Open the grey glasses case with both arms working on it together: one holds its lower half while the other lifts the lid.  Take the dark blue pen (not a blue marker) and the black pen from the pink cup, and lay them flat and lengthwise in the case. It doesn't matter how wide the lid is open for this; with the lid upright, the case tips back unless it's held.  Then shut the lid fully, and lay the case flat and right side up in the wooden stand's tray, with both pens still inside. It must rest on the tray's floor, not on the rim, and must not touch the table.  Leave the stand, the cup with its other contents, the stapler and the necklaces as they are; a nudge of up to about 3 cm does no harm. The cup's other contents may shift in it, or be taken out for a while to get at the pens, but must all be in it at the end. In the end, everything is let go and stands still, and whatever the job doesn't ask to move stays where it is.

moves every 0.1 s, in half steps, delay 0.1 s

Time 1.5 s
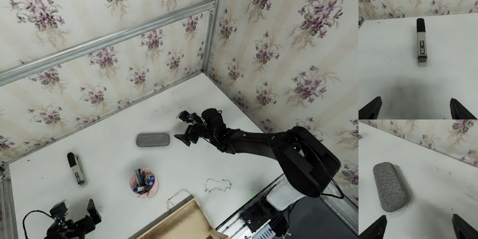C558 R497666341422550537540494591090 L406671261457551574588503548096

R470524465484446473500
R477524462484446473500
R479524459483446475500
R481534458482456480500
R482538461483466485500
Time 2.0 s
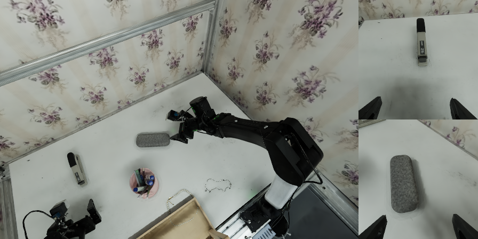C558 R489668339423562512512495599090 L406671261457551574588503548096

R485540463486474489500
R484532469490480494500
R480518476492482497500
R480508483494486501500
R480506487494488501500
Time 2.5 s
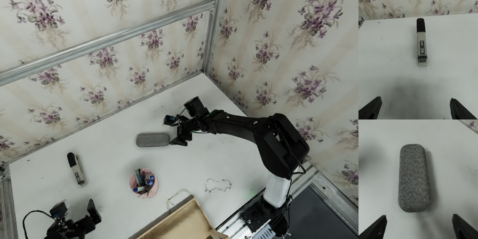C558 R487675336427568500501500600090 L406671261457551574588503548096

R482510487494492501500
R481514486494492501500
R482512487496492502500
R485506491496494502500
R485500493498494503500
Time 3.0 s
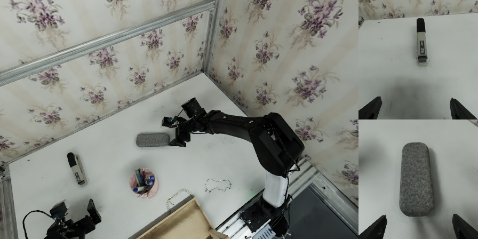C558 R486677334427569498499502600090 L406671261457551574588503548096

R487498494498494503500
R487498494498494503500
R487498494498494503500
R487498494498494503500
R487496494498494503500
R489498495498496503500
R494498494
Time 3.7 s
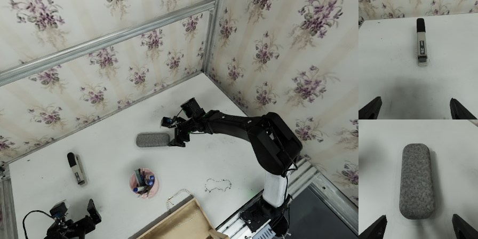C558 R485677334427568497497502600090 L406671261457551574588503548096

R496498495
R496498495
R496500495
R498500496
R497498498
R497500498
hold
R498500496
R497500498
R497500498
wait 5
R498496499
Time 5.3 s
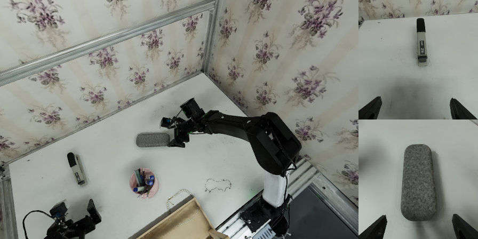C558 R484677334427568496497503600090 L406671261457551574588503548096

R497496501
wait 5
R496502500
R491506499
R481516500
R474524500
R468528502
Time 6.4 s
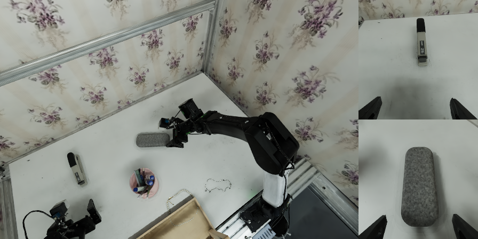C558 R482678333426567495495502600090 L406671261457551574588503548096

R470528503
R479518508
R484516511503506499500
R487514513504506498500
R486516510504506498500
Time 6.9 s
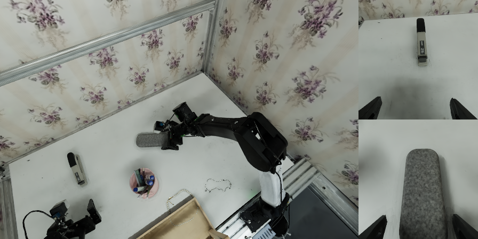C558 R477682332426566493493504600090 L406671261457551574588503548096

R490516508504506498500
R492516509502506497500
R494516510502506497500
R493518512502506497500
R496514510502506497500
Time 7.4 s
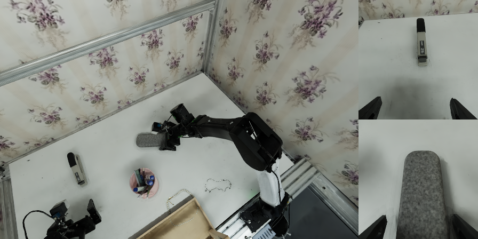C558 R474684332425566493493503600090 L406671261457551574588503548096

R496512510502506497500
R496510510502506497500
R498510511504506498500
R501510510503506495500
R504508509503506495500
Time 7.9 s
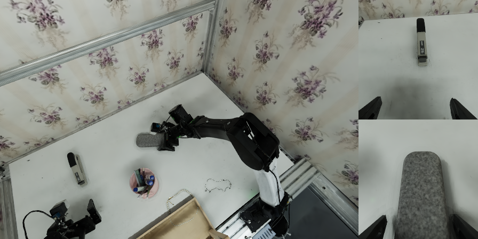C558 R472685332425566493493503600090 L406671261457551574588503548096

R505508508503506495500
R505510508502506497500
R505510508500506496500
R506508509500506496500
R507510507500506496500
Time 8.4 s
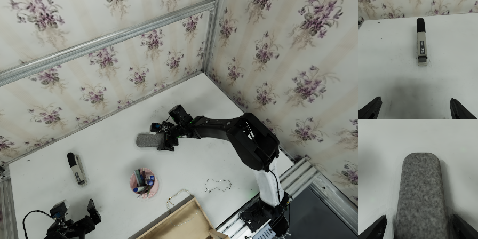C558 R472685332425566493493502600090 L406671261457551574588503548096

R507510507500506496500
R507510507500506496500
R507510507500506496500
R507510507500506496500
R506510506500504496500
R507508504
R505508503
R503506502
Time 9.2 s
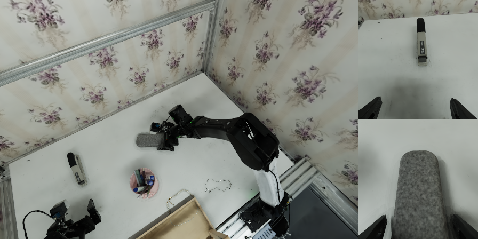C558 R472686333425566495495502600090 L406671261457551574588503548096

R504506500
R504504500
R503504502
R504504500
R503504502
R504504500
R503504502
R503504502
R504504500
R503504502501502498493
R504504500501502498493
R504504500501502498486
R504504500501500498486
R504504498499500497486
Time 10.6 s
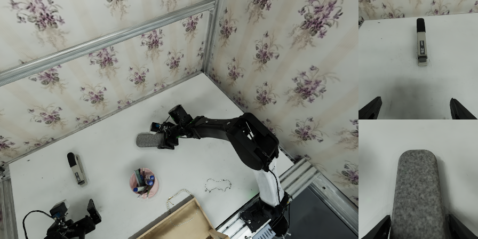C558 R472686333426567496496502600075 L406671261457551574588503548096

R504504498498500499486
R504504498498500499486
R504504498498500499486
R504504498499500497493
R504504498499500497493
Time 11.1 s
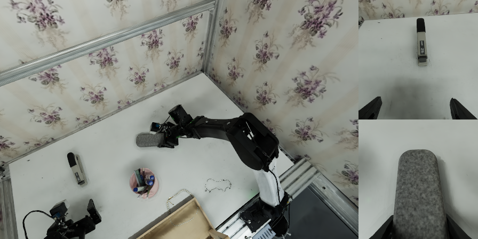C558 R472686333426567496496502600065 L406671261457551574588503548096

R506498499498500499493 L502494501501504503500
R506494499 L504490505502506504500
R506480499501500498490 L510474511504514509500
R508464498503498499490 L517460515505524515500
R510436499510496504490 L525440520509534524500
R510406499517494506490 L531424526510540530500
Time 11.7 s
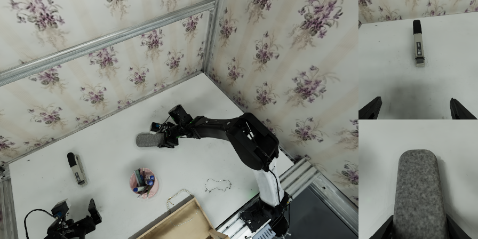C558 R473686333426567496496502600065 L407670262460550577590506543096

R507380497531488514490 L535418527512544533500
R504366498543484522490 L536420525512546533500
R506376494549482523490 L539418524513546536500
R503390495552482525490 L540416522515546537500
R501400494555482525490 L544416520516546538500
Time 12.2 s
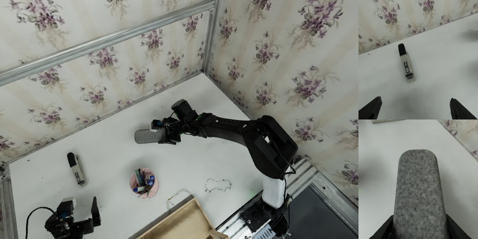C558 R474670332422562501490486599065 L413658266472539588596521521096

R500398493557482526490 L546416517516544538500
R497388486560482528490 L548418513515544540500
R495380481561482531490 L549420512515544540500
R498376473561482531490 L551422508517544541500
R499376467561482531490 L553428505518544539500
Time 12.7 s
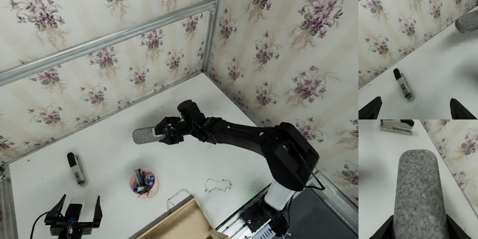C558 R475658329415552509484459590065 L421646268488527596592540500096

R505378458561482531490 L556432501516544538500
R509380451559482530490 L554432500518544539500
R506402464548488525490 L540444499514534530500
R508404460545488526490 L540450499514532527500
R514406455545488526490 L544454497514534527500
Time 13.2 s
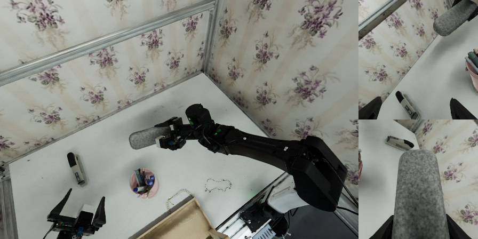C558 R476643320408538511481434573065 L430637269506519598580558484096

R516418456540488522490 L540456496514530523500
R518410448544488525490 L544452494515532526500
R521408443547486527490 L547452492516536527500
R521424447540488522490 L541454495516532524500
R524424442544488525490 L545456492517534525500
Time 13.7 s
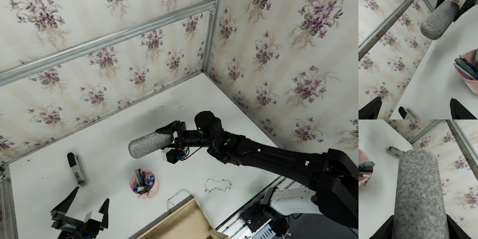C558 R479634310404528509482420557065 L436633268521515597568569475096

R529426438547486527490 L548460487518536528500
R527438449539490524490 L540464489514530523500
R529436445543488526490 L543462487516532527495
R533436438548488529490 L547462485520536529495
R530448448539490524490 L539468486516530524500
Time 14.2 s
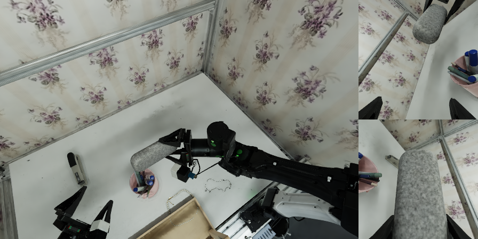C558 R484628299402518506486409539065 L443629267535511593553580470093

R533446443543488526490 L541468483517532525500
R537446440546488528490 L545468481518534528500
R544458433548488529490 L549468478523538531500
R544458433548488529490 L552470476525542532500
R534458453540492527490 L555472473527542533500
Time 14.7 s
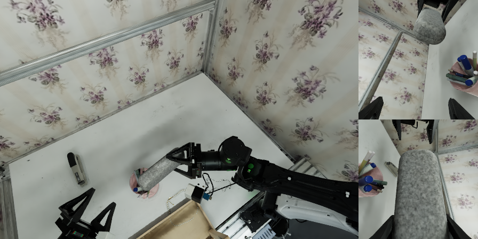C558 R490626286400508499492402518065 L449626265550509586534590472091

R525460466533494523490 L555474473527544533500
R516464482523496519490 L554478474529544530500
R512468488517498515490 L555480475530544528500
R510470492513498513490 L560484483529546522500
R510472492512498512490 L564484488528546520500
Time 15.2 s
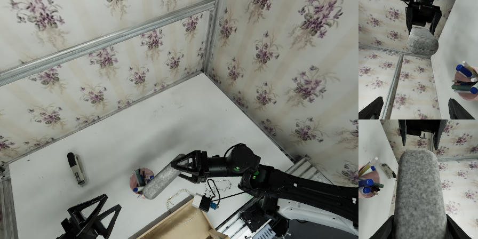C558 R493624282400502497497400506065 L457622261567506574509598483091

R510472492509498512490 L547484492520534513500
R511472493509500512490 L543488496515528509500
R510474495509500512490 L538488500510522506500
R510474495507500511490 L537488504508522503500
R510474495507500511490 L533492504504520500500
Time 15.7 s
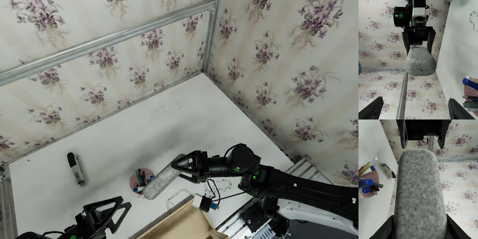C558 R493624282400502496498400505065 L466621261579505561498600494091

R510474495508500510490 L527492502504516500500
R510474495508500510490 L519488500504512500500
R510474495508500510490 L516486501504510500500
R510474495508500510490 L517486503503510499500
R509476494508500510490 L521488504500512500500
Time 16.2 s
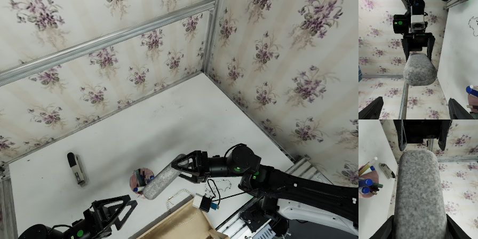C558 R493623282400501496498400505065 L470621262582504556497600496091

R508480495506500509490 L520490505500512500500
R504488498505500508490 L513492501498508499500
R504494498 L510496499497506498500
R504496498 L507496497497506498500
R501494498 L506496499497506498500
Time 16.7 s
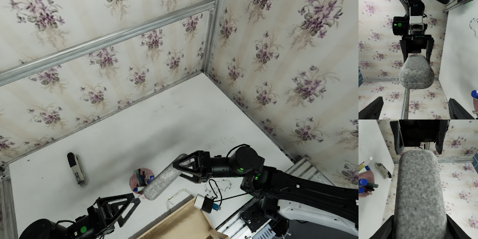C558 R494621281400498496501400502065 L472620263584504554496600498091

R501494498 L506496499497504498500
R501494498 L506496499497504498500
R501494498 L507496497497506498500
R501494498 L507496497497506498500
R501494498 L506496499497504498500
R501496498 L506496499497504498500
R501494498 L506496499497504498500
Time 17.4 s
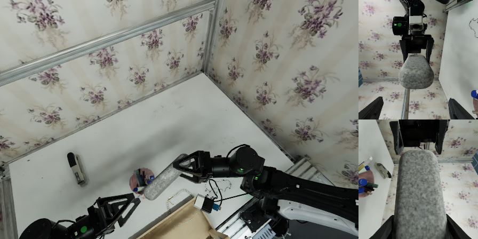C558 R494621281400498496502400502065 L472621263584504554496600498091

R501494498 L506496499497504498500
R501496498 L507496497497504498500
R501496498 L507496497497504498500
R501496498 L504496498497504498500
R501496498 L504496498497504498500
R501496498 L504496498497504498500
R501496498 L503494499
L504494498
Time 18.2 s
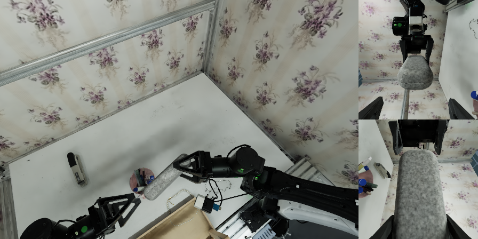C558 R494621281400497496503400502065 L472621263584504553496600498091

L504494498
L504496498
L504496498
L504496498
L504496498
L504496498
L504498498
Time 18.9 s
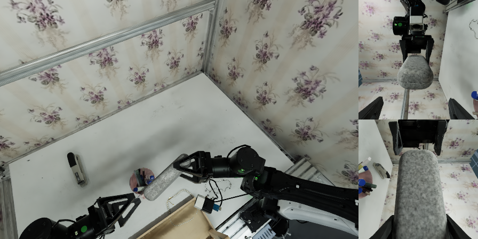C558 R494621281400497496503400501065 L472620263585504553496600498091

hold
hold
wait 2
L505500503
L511500509
L522502518501502503500
